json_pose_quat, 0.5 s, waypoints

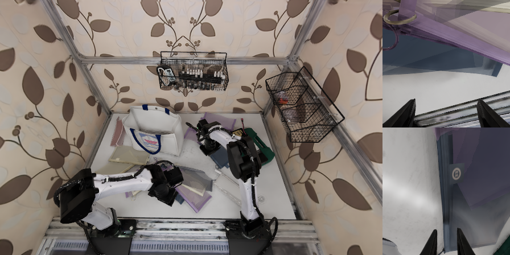R 381 -157 41, 6 -10 -99, 57 -81 12, 23. L 123 81 61, -1 1 -100, -40 -92 -1, 76. Camera -122 -57 896, 63 1 -78, 1 -100 -1
{"right": {"position": [0.381, -0.157, 0.041], "rotation": [0.059, 0.952, 0.300, 0.013], "gripper": 0.023}, "left": {"position": [0.123, 0.081, 0.061], "rotation": [0.006, -0.979, 0.205, 0.007], "gripper": 0.076}}

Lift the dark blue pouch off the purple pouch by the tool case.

{"right": {"position": [0.381, -0.157, 0.044], "rotation": [0.061, 0.952, 0.299, 0.015]}, "left": {"position": [0.126, 0.084, 0.034], "rotation": [0.003, -0.968, 0.250, 0.002], "gripper": 0.075}}
